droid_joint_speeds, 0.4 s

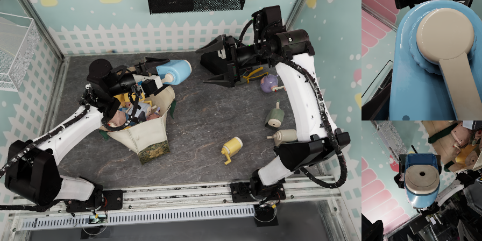R joints 11 89 111 -75 -67 65, 265 -91 409, 4 95 -31, -47 -26 -85, 83. L joints -27 80 56 35 53 50, 295 9 362, 19 -98 11, -50 -20 -84, 58. Camera -158 1 873, 49 -3 -87, -6 -100 0

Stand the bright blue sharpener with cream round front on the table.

[0.27, 0.11, -0.41, 0.90, -0.34, 0.44, 0.06, 0.00, 0.00, 0.00, 0.01, 0.01, -0.01, 0.82]
